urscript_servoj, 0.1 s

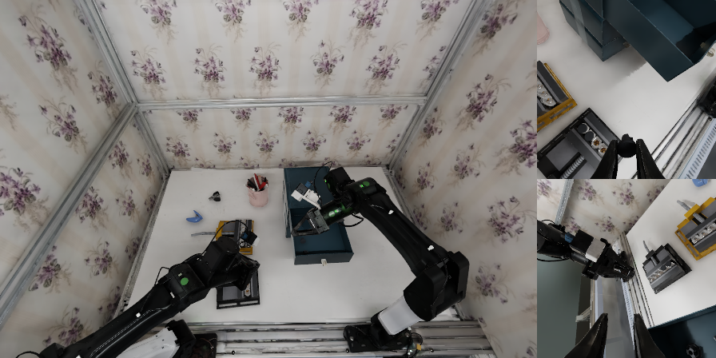R joints 20 92 88 -73 -63 -16, 230 -52 286, -22 87 -43, 60 -23 -77, 24. L joints -49 54 47 -38 5 -13, 176 76 196, 41 -59 -70, -67 -71 20, 15. Camera -114 34 904, 66 -2 -75, -5 -100 -2
servoj([0.3538, 1.6085, 1.5311, -1.2733, -1.0997, -0.2860]) # right
rq_move(185) # right
servoj([-0.8582, 0.9373, 0.8279, -0.6571, 0.0884, -0.2230]) # left
rq_move(211) # left

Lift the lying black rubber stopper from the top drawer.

servoj([0.3657, 1.7629, 1.8419, -1.6236, -0.7327, -0.8969]) # right
rq_move(181) # right
servoj([-0.8782, 1.2530, 1.0005, -0.9811, -0.0909, -0.4248]) # left
rq_move(254) # left
